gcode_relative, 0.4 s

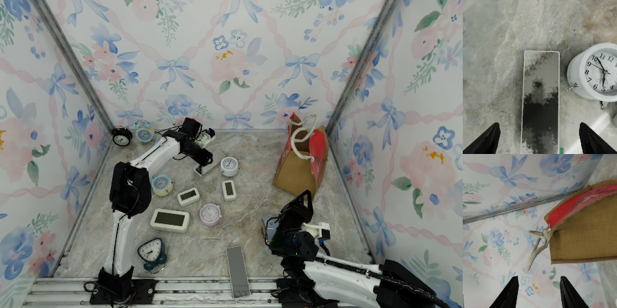R 225 -280 241, 85 -53 2, 15 20 -97, 44. L 514 68 82, 36 -34 -87, -68 -73 1, 78. Camera -115 -43 877, 63 -1 -78, -1 -100 1

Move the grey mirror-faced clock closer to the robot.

T1 G91 G1 X8.5 Y1.2 Z1.9 A-12.4 B5.8 C1.6 S60.4
T2 G91 G1 X1.9 Y-2.4 Z-22.1 A0.6 B0.1 C-0.9 S78.3
